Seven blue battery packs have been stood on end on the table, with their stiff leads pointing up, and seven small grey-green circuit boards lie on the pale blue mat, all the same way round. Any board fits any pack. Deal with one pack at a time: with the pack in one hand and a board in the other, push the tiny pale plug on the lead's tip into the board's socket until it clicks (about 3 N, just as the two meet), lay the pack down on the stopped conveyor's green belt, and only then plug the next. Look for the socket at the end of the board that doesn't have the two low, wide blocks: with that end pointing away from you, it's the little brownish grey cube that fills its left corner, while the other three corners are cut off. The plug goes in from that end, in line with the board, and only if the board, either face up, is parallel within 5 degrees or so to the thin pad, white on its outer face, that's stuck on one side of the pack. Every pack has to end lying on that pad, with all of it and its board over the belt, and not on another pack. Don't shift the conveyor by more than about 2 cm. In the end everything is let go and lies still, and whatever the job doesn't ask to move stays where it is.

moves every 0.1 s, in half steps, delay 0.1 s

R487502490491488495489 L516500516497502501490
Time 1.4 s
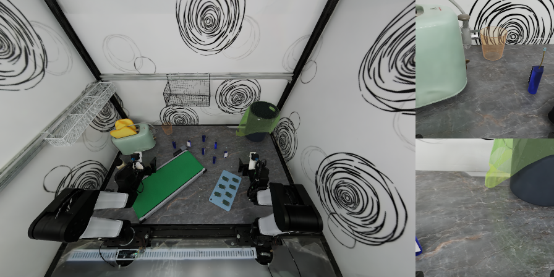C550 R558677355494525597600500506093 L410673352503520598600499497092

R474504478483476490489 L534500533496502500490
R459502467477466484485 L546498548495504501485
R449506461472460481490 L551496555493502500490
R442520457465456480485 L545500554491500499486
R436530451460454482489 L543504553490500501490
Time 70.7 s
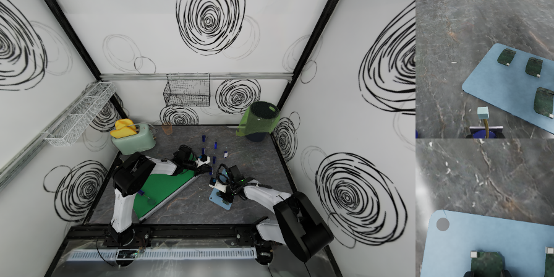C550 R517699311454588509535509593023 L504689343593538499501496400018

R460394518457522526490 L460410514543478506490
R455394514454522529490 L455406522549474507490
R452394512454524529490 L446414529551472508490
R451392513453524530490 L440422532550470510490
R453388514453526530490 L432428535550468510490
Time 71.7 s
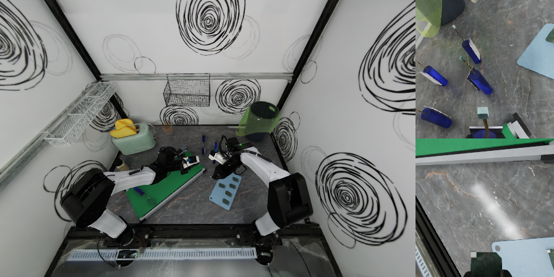C550 R508671323440578484557556560023 L485671346580544540524538411018

R453382514453526530490 L428422537555468509490
R454380515453528530490 L432420537555468509490
R454382515451528529490 L437420533558468508490
R454384515451528529490 L441416531558468508490
R451390513451528529490 L448414526558468508490
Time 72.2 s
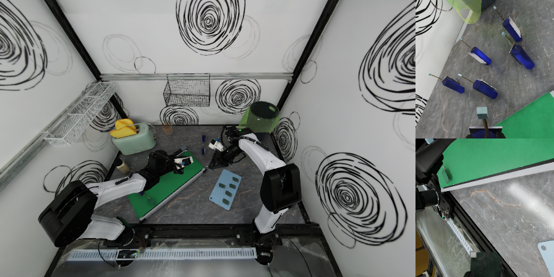C550 R503655329430567475560574530023 L473665348568539562532561427019

R450396511451528529490 L456410521559468506490
R444410505453530530490 L471410511561468507490
R438420504453530530490 L486414501561468507490
R437438501454528531490 L494418499560468504490
R434452494456526532490 L492418502561464503490
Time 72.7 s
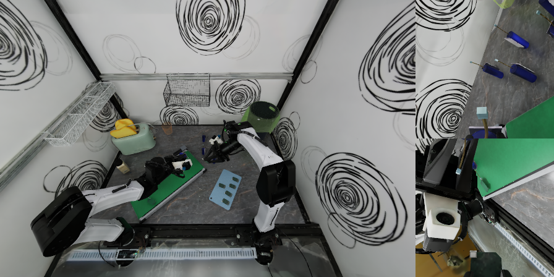C550 R497645332420553472557582494023 L467661349553527580533581451019

R437460494472518528490 L488426509548470497490
R444450498492510526490 L484438512535478495490
R449436505508502526490 L482442511524484491490
R455436502513498526490 L487448506519490490490
R463442497512496523490 L489456503514492492490
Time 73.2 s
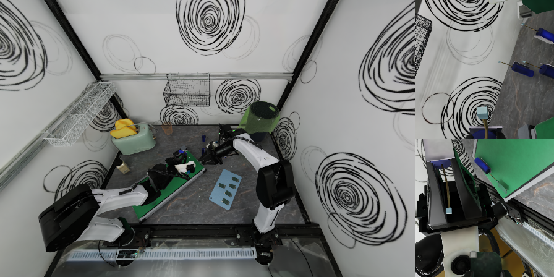C550 R489648333414544473551579467023 L468655348542512590532591473018

R464448495511496520490 L492460502512494491490
R465450496511494520490 L495462501512496491490
R465450496511494520490 L495462501512498491490
R470450496511494520490 L495462501512498491490
R473452494511494520490 L496466500509498492490
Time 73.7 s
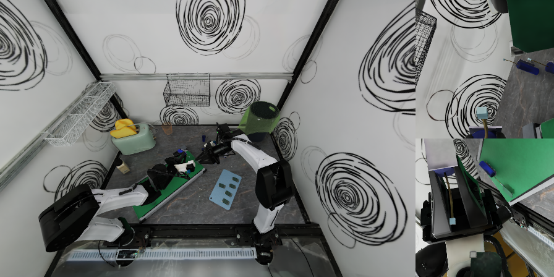C550 R486648334413543475550580466023 L468654349541510591533591475019

R477452491512492519490 L496472500507498492490
R478452490511492518490 L496478500506498494490
R478450490512492519490 L500484500
R478450490512492519490 L503490499
R482452492511492518490 L503496499
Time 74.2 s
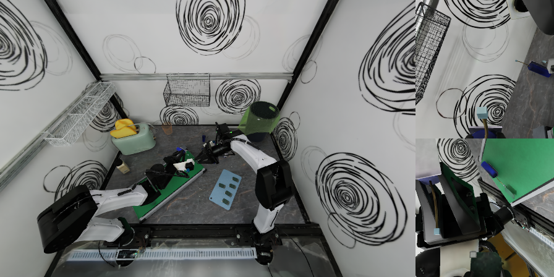C550 R485648334413542474549581466023 L466650349538505592537591480018

R489456496510496515490 L504504498
R493464500511498513490 L505508499
R496474502509498508490 L505510499
R499490502 L503510499
L503510499
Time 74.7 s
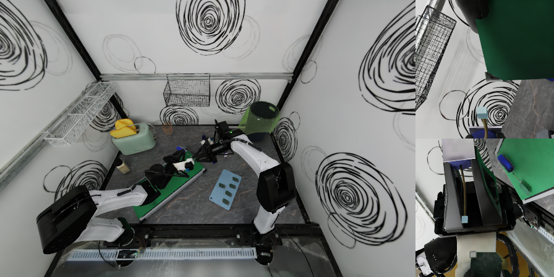C550 R483641333410536474542586472023 L467649349539503592538591481019

R502514497 L500510500
R502516497496500495490 L500508500
R502516497496500495490 L499506502
R503514499 L499504502
R503514499
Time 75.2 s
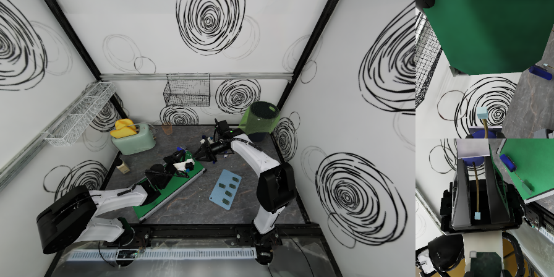C550 R483640333410536474542586473023 L467650349539504592537591480019

R502514501
R501512503
R501512503
R502514504 L504502498
R503514502497502498490 L507502495500502500490
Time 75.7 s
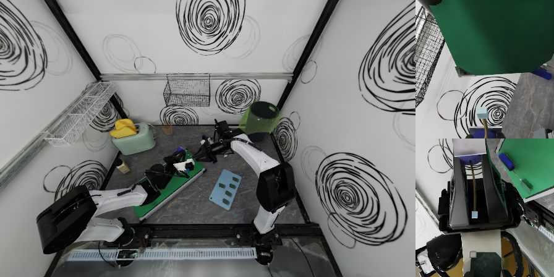C550 R483641333410536474543586472023 L467650349539505592537591480019

R503512502 L511502493500504500490
R502506504 L512502491
R501500505 L512502491500504500490
R501500505 L514502492
R500504507 L507502495
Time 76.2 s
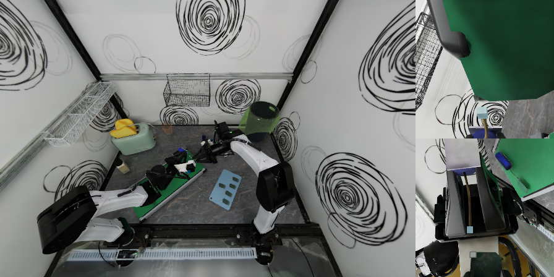C550 R483643332411536473544585471023 L469650347542505591536591479019

R499508509 L504502498
R497512512 L506498497500504500490
R495516516501502498490 L509494496501504498490
R493524524504506493490 L520480489506510494490
R493530528507508488490 L530462485510516490490
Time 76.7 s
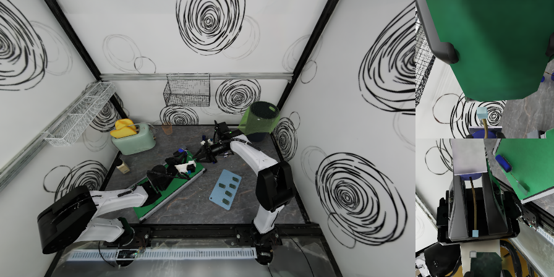C550 R483644333411536474543585471023 L469651347541506591535591477019

R490538538511510485490 L544440472516524484490
R487550550516510479490 L559418462522534478490
R486560564519510479490 L569400452529542473490
R485570574523512476490 L581378443535548467490
R488564569525512477490 L583374439536550465490
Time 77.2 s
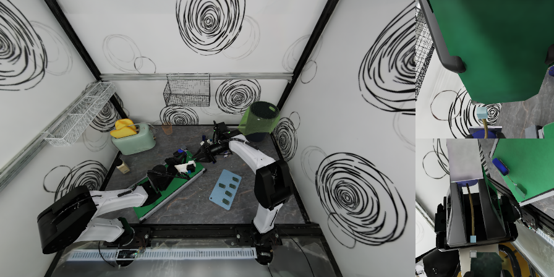C550 R482646335411537473545584469023 L468653348539509591534591477019

R493558565526512478490 L586372439536550465490
R495556562528512479490 L586372439536550465490
R496556560529512478490 L586372439537550468490
R497556561529512478490 L586372439537550468490
R497556561526512478490 L586372439537550468490
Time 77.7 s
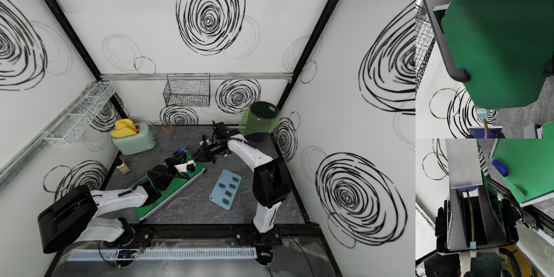C550 R481646335411537473545584468023 L468653348539509592536590476018

R497556561526512478490 L586372439537550468490
R497556561529512478490 L586372439537550468490
R496556560527512477490 L586372439537550468490
R497556561527512477490 L586372439537550468490
R497556561526512478490 L586372439537550468490
R497556561526512478490 L586372439539550469490
R497556561527512477490 L586370439539550469490
R500500500500500500490 L500500500500500500490
hold
L504496498
R501504503 L506496497
R501504503 L506496497
R501504503 L506496497
R501506503 L506496497
R501504503 L505496499
R501504503 L505496499
R501504503501500498515 L504496498
R501504503501500498515 L504496498
R501504503501500498514 L504496498
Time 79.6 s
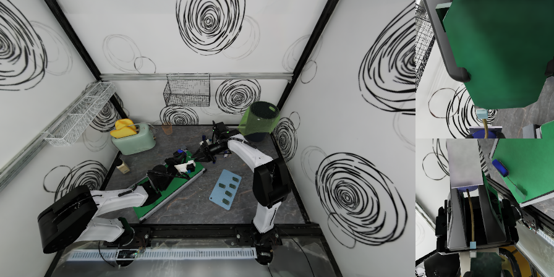C550 R481647336411538473545583468030 L468653348540509591536590475018

R500496500 L499496502
R499490497 L493496505
R499488497 L493498505
R511488509 L481500496493498508490
R523486520 L472502484488500514490
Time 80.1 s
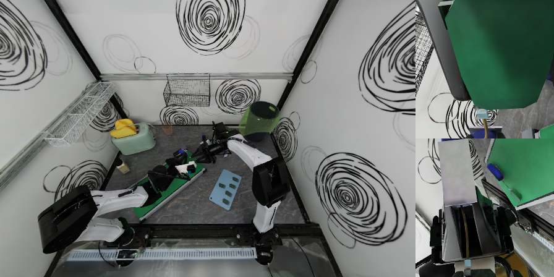C550 R481648336412540474547583469037 L469653347541509591535590475018

R537494524506496501500 L459506472478502526490
R553506521512492500500 L447514467468502535490
R562520501522484494500 L439538462461502544490
R563530488531478490500 L436554459455504550490
R563538474540474486500 L430566453451504553490
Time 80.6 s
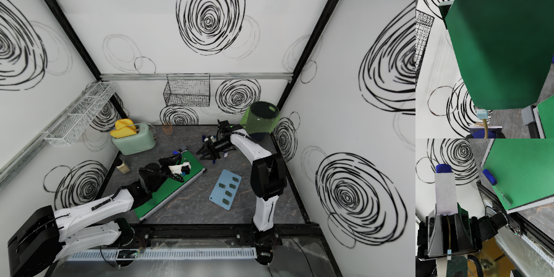C550 R487649341413542474548585476037 L463649342541520589526591468019

R562542469543472485500 L424570447449504552490
R562548464546472485500 L421570445449504552490
R564544461547472483500 L420568442452506551490
R563534462551472483500 L419566440452506551490
R561530466555472485500 L420564438452506551490
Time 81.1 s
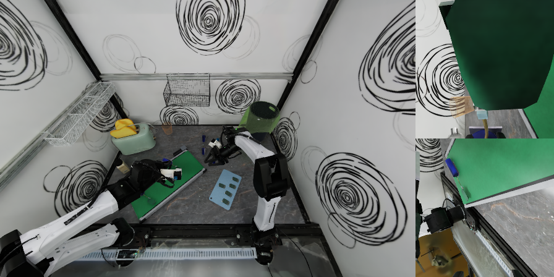C550 R499660336422557473557582507037 L449658334531554578498583444019

R560534468555472485500 L419558437453506549490
R560538472555472485500 L419554437454506547490
R561540475555472485500 L417554436454506547490
R559540478555472485500 L420552438452508546490
R558542480555472485500 L426554441452508546490
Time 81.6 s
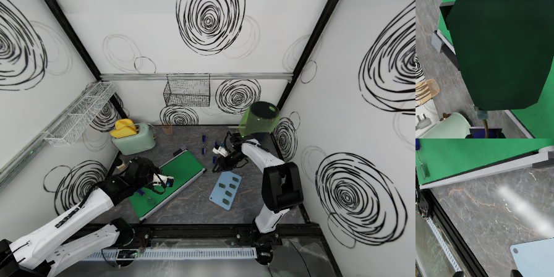C550 R510668329432570479559570540037 L436667326515577562476564427019

R555542481555472485500 L429554443452508546490
R553544484555474485500 L436550447454506547490
R549544487555474485500 L437546452454506547490
R543544493556474484500 L441540462456504548490
R539542497556474484500 L444536465458504549490
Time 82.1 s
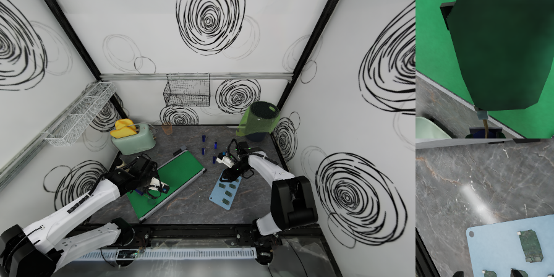C550 R520677322441580490555549567037 L427676320496592540459535416019

R533540503556474484500 L451530469458502549490
R528538507553476484500 L456524472458504549490
R519524511541482489500 L462512474468502539490
R513520514540484491500 L468506472478502526490
R510518515538484490500 L470502469486500517490
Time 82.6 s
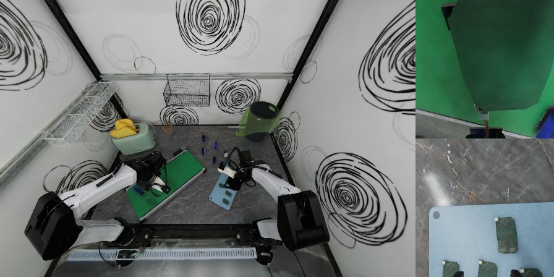C550 R525686320448586504546524585037 L423683320476594522453509412018

R508518509536486490500 L472502472488500514490
R503514511530488492500 L473502471488500514490
R500512512526490494500 L475502472488500514490
R498514511524490495500 L475502472488500514490
R499508506516494496500 L475502472487500511490
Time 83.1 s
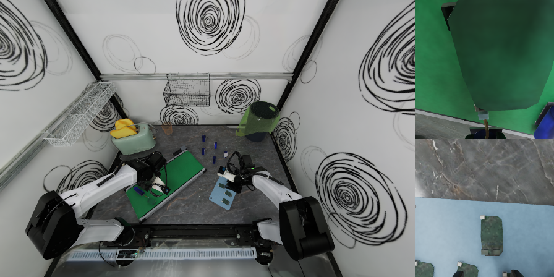C550 R526690321452587514540507592037 L422683320474594522453508412019

R499506506513496498500 L476502470487500511490
R499506506509498501500 L478502471487500511490
R499508502506500501500 L483502474488500509490
R500506500 L486502480492500507490
L491502488495500504490
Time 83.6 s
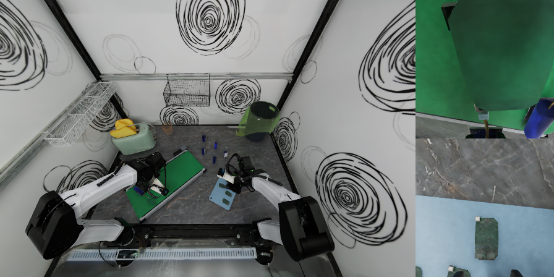C550 R526692322452586518537501593037 L420683318471594518453502412019

L497502494
hold
R500502496
hold
hold
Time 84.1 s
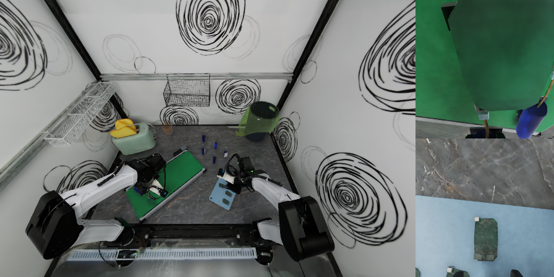C550 R526692322452586518537501593037 L419683316469594516453500412019

hold
R499496502
hold
hold
hold
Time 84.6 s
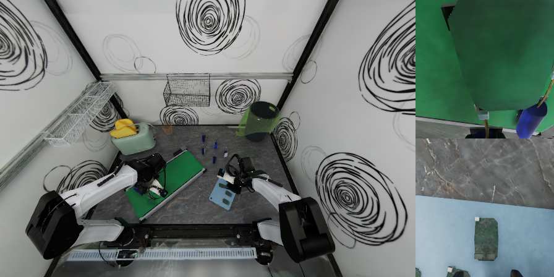C550 R526692322452586519537500593037 L419683316469594516453500412019

L500516504
L497532505
L498542503
L501544505
L503534511
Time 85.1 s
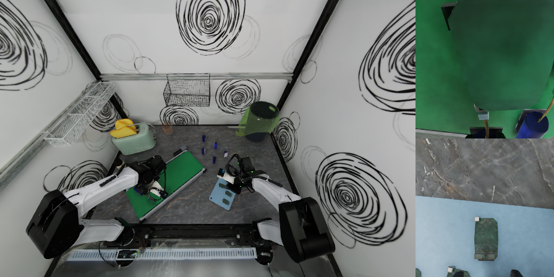C550 R526692322452586519537501593037 L418688316469594516453499412019

L503526511
L503516511501500498514
L500510507501500498512
L500508504500500500511
L499506502
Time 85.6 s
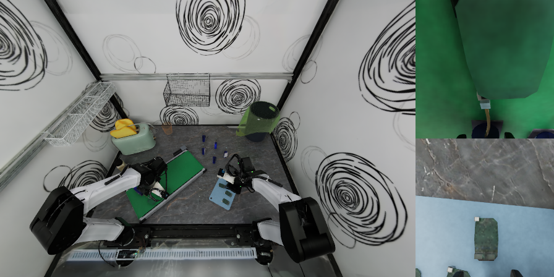C550 R526692322452586519537501593037 L419691317469594518452501412030

L497506501
L497506501
L499470502
L501434503
L518410522494498487500
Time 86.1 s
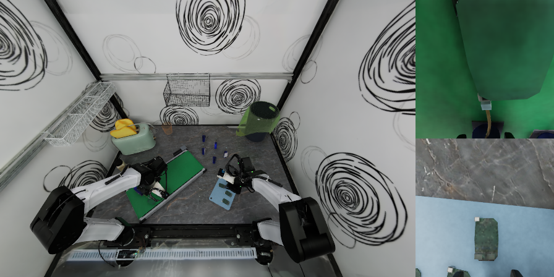C550 R526692322452586519537501593037 L419691317469594517453501412030

L534400538492496474500
L545424547486494464500
L556458544479496460500
L550486526479498465500
L556494530481498461505
